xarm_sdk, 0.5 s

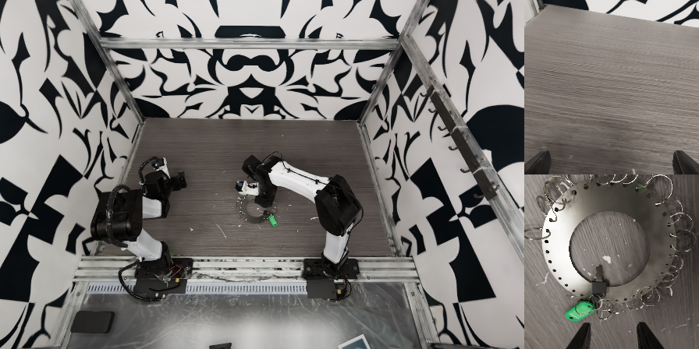R 238 -63 80, 3 1 -100, 96 -26 3, 36. L 374 338 59, 89 6 -44, 11 -99 9, 93. Camera -189 -33 964, 53 -2 -85, 0 -100 2
right.set_servo_cartesian([238.5, -62.5, 79.8, 178.4, -1.0, 74.9])
right.set_gripper_position(330)
left.set_servo_cartesian([374.2, 337.9, 58.6, 169.0, -63.2, 16.2])
left.set_gripper_position(850)

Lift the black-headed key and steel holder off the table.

right.set_servo_cartesian([229.5, -65.8, 81.7, 180.8, 0.8, 75.9])
right.set_gripper_position(327)
